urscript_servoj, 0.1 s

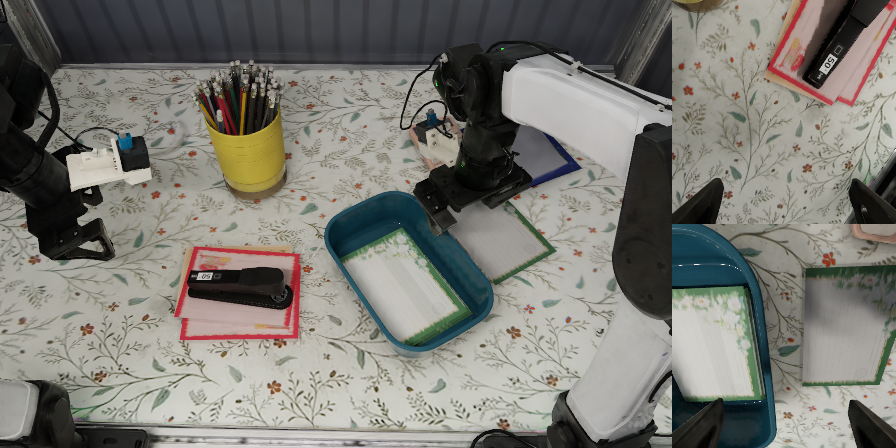R joints 18 101 78 -66 1 -10, 307 -200 110, 2 0 -100, 49 -87 1, 88. L joints 3 80 68 -72 14 68, 251 278 159, 10 -23 -97, -91 -42 0, 88. Camera -129 -41 704, 57 3 -82, 2 -100 -2
servoj([0.3217, 1.7561, 1.3685, -1.1510, 0.0186, -0.1744]) # right
rq_move(3) # right
servoj([0.0483, 1.3933, 1.1804, -1.2595, 0.2368, 1.1782]) # left
rq_move(3) # left

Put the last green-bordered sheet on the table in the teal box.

servoj([0.2202, 1.8339, 1.4263, -1.1634, 0.0160, -0.3125]) # right
rq_move(0) # right
rq_move(0) # left
